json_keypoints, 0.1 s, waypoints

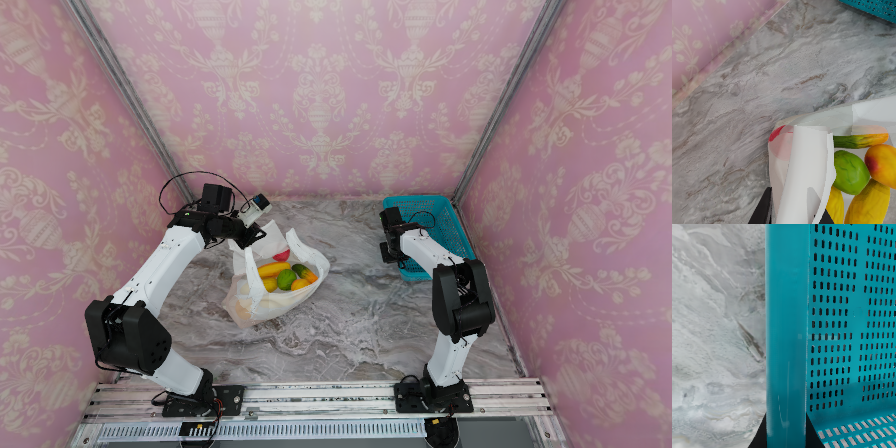R 406 -259 77, 35 -20 -92, 7 -97 23, 12. L 401 176 221, 48 -44 -76, -74 -66 -9, 21. Camera -110 -45 880, 63 -1 -77, -1 -100 0
{"right": {"points": [364.3, -235.7, 186.8, 405.2, -243.5, 73.1, 407.5, -274.7, 80.6]}, "left": {"points": [343.6, 228.1, 312.1, 385.6, 162.1, 218.8, 416.2, 189.5, 222.3]}}

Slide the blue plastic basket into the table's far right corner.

{"right": {"points": [371.3, -235.0, 180.2, 415.1, -251.6, 69.2, 416.4, -270.8, 74.4]}, "left": {"points": [344.0, 226.9, 313.1, 393.7, 168.3, 220.4, 408.8, 181.2, 222.5]}}
